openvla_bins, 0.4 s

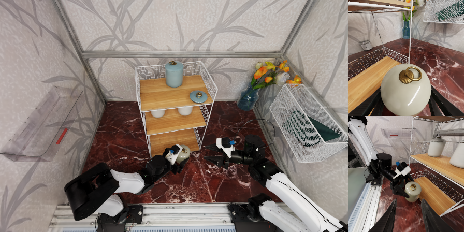R 146 160 693, -95 -5 31, 25 -75 62, 48. L 37 196 808, 70 -34 63, 69 56 -46, 74. Camera 880, 1 -63 -77

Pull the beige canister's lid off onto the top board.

124 128 130 128 128 128 130 130 127 121 126 145 149 166
